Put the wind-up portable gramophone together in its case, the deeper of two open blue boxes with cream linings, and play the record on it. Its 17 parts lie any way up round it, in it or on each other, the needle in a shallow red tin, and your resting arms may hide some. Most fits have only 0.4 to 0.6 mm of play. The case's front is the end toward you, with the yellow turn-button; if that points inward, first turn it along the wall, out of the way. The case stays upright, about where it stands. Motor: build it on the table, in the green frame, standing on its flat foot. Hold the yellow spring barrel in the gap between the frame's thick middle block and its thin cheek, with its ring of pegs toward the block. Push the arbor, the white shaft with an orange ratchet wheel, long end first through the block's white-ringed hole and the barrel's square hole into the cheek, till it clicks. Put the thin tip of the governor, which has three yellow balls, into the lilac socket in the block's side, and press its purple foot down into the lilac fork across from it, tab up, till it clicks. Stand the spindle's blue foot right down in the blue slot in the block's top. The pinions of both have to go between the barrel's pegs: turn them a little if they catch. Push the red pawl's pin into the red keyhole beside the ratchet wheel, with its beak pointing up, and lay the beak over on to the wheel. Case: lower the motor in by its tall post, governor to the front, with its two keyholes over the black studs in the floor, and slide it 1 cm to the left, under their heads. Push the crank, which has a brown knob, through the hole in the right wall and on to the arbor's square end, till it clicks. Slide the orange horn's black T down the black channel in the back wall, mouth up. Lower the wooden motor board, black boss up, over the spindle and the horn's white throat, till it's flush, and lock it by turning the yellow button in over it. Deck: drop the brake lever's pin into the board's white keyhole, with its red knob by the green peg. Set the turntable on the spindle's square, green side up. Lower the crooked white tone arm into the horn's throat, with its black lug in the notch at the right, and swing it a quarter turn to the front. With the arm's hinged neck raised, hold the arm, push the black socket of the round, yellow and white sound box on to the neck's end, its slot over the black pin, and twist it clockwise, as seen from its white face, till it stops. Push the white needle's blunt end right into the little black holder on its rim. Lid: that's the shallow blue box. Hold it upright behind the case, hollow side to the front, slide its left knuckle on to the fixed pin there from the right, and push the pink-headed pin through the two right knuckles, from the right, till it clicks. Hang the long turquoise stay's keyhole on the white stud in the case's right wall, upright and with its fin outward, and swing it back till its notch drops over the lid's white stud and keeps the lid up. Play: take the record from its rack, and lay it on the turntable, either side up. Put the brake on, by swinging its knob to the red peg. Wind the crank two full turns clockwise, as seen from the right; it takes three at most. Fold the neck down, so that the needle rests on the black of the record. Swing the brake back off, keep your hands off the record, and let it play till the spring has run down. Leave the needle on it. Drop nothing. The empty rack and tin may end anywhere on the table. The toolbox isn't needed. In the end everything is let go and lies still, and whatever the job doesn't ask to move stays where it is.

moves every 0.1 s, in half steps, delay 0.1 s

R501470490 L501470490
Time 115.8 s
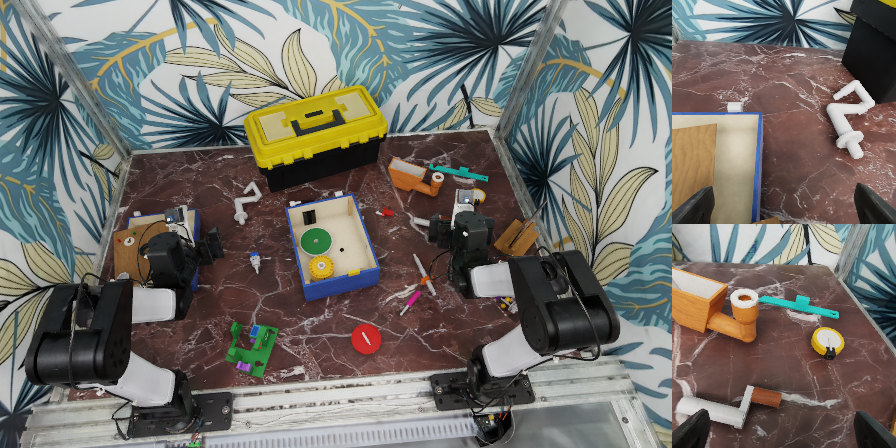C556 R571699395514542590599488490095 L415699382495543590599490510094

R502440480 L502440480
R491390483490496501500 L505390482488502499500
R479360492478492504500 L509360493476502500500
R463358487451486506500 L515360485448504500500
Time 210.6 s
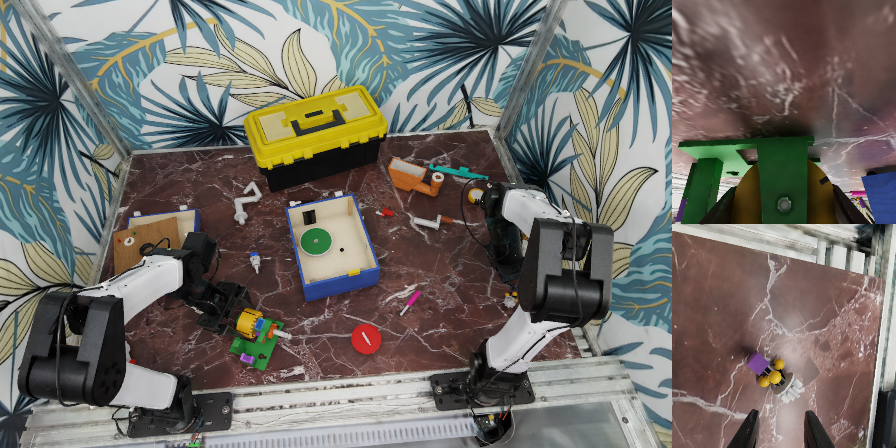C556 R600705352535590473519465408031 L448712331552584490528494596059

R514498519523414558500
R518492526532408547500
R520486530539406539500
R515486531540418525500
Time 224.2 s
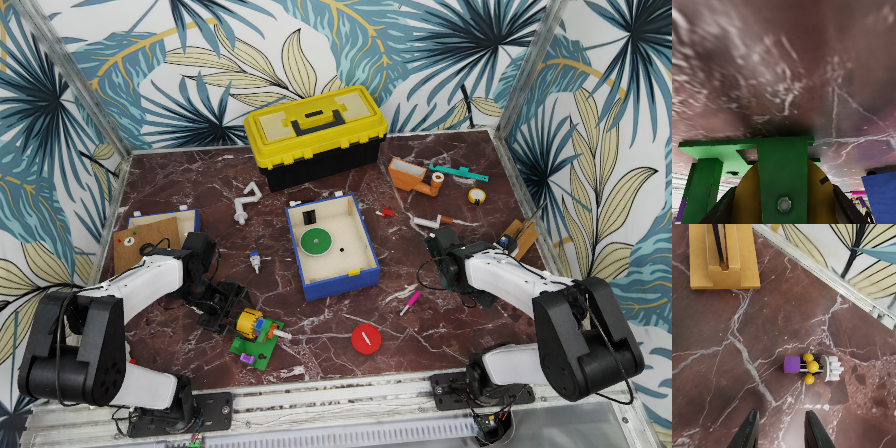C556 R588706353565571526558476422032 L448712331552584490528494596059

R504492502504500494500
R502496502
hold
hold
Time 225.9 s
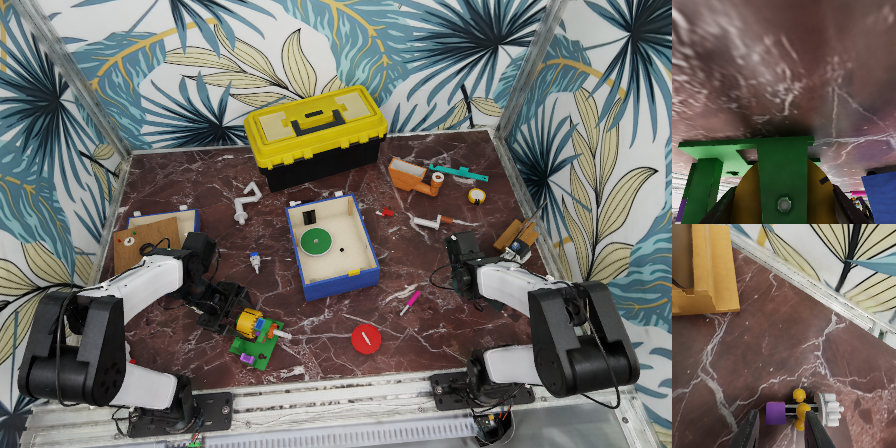C556 R597711355569567528555477420032 L448712331552584490528494596059

R507524509498496506500
R505522508497496508500
R501518506499496508500
R496518504497496508500
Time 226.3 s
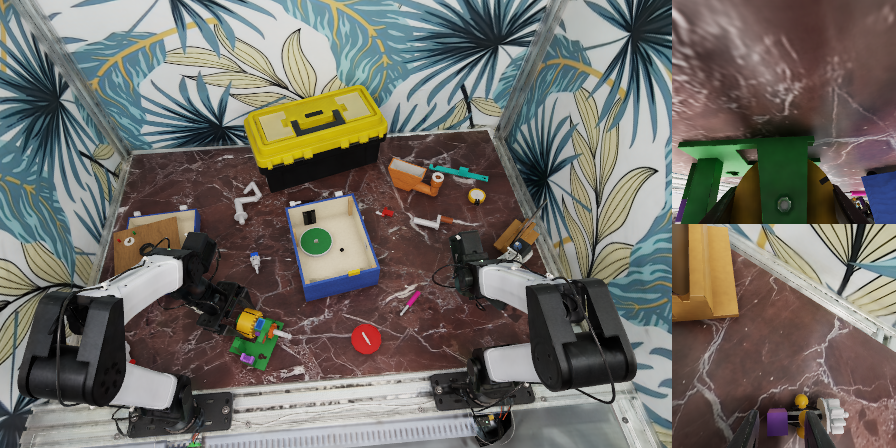C556 R599712356569567529555477420032 L448712331552584490528494596059

R494516501497496508500
R494516501495496508500
R494516500495498508500
R496512500498498506500
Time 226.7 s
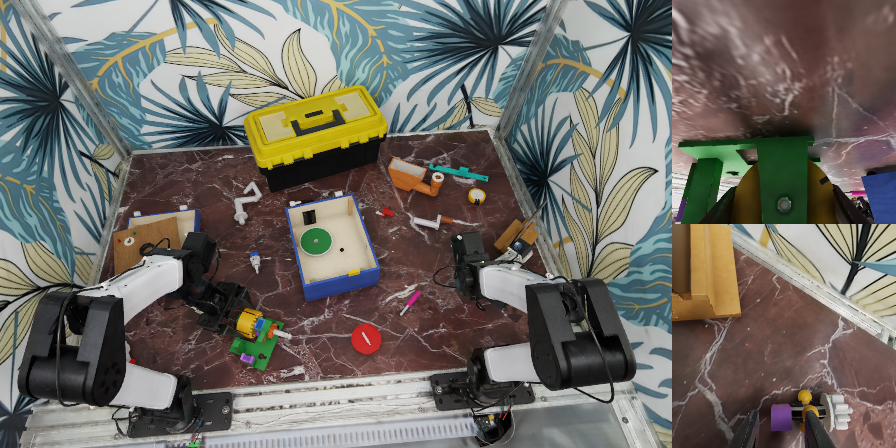C556 R599713356568568529556478421032 L448712331552584490528494596059

R496506500
hold
hold
hold
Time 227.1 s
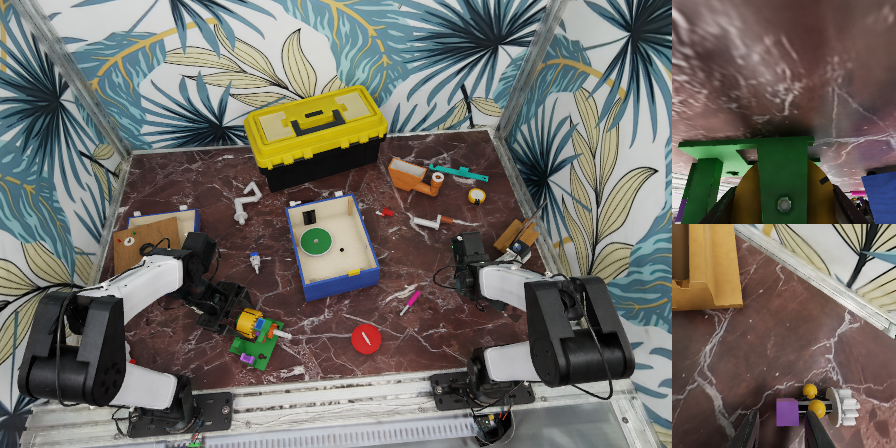C556 R598714356566570529558478421032 L448712331552584490528494596059

hold
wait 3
R502498502500500500480
R502498502500500500480
R502498502500500500489
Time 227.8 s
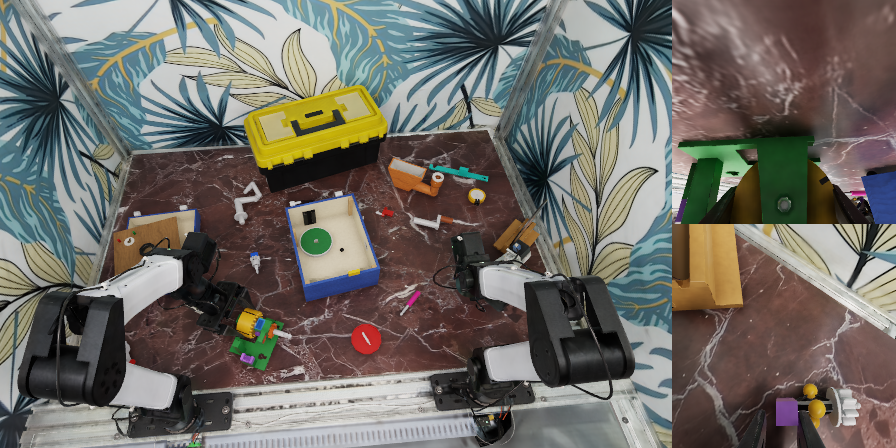C556 R598715356566570529558478421018 L448712331552584490528494596059

hold
hold
hold
R500498502500500500488
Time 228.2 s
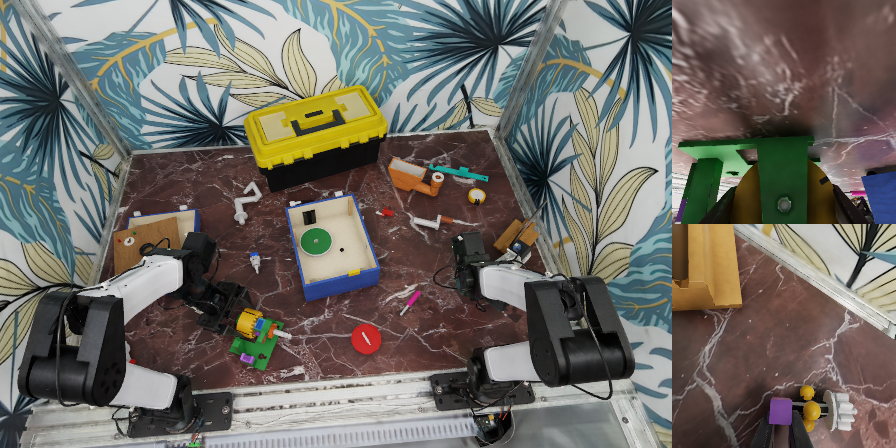C556 R598715356566570529558478421012 L448712331552584490528494596059

R500498502502500500488
R500498502502500500490
R500498502502500500490
R500498502500500500490
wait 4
R500480502
R500464502
